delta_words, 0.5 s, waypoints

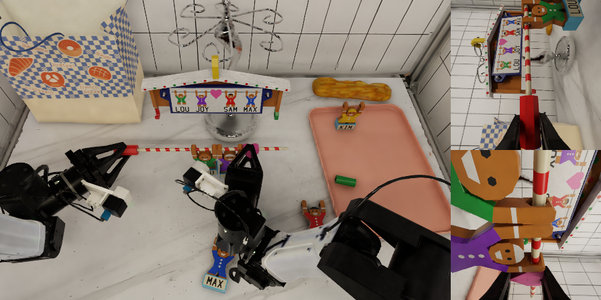R 53 559 362, 19 0 98, -1 -100 0, 34. L -206 560 369, 74 0 68, 4 100 -5, 20. Camera 714, 1 83 56, 100 -1 0

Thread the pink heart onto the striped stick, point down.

R tipaway 0 open 14 L right 0 tipaway 0 close 20
